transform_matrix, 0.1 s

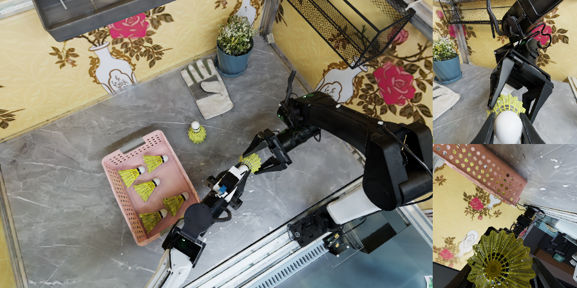R 245 -174 155, -4 96 -29, -81 -20 -55, 60. L 236 -131 184, 35 -93 -7, -94 -35 0, 28. Camera 155 -3 754, 29 -17 -94, -48 -88 1
right matrix: 0.582 -0.813 -0.036 0.245 -0.217 -0.198 0.956 -0.174 -0.784 -0.548 -0.292 0.155; gripper: 0.060
left matrix: 0.023 -0.935 0.353 0.236 -0.062 -0.354 -0.933 -0.131 0.998 0.000 -0.067 0.184; gripper: 0.028

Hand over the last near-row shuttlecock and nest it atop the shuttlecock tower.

right matrix: 0.583 -0.811 -0.035 0.245 -0.217 -0.197 0.956 -0.174 -0.783 -0.550 -0.291 0.155; gripper: 0.077
left matrix: 0.023 -0.938 0.346 0.234 -0.063 -0.346 -0.936 -0.132 0.998 0.000 -0.067 0.184; gripper: 0.023
